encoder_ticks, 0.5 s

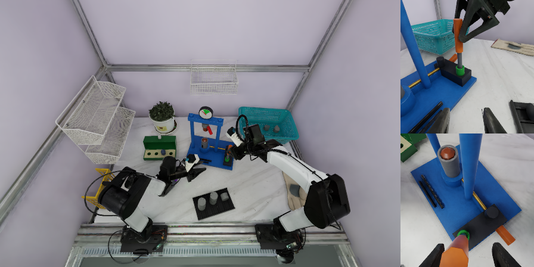R joints 22 86 65 -30 -13 -15, 357 -116 157, 48 43 -77, 67 -74 0, 53. L joints -26 93 22 58 41 9, 280 41 122, 36 -92 -18, -93 -37 0, 36. Camera -117 57 869, 63 -1 -77, -1 -100 0
2303,3028,2785,1709,1903,1874,53,1756,3111,2304,2702,2518,2152,36

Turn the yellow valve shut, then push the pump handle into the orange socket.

2231,3141,2932,1539,1665,1502,54,1756,3111,2304,2702,2518,2152,36
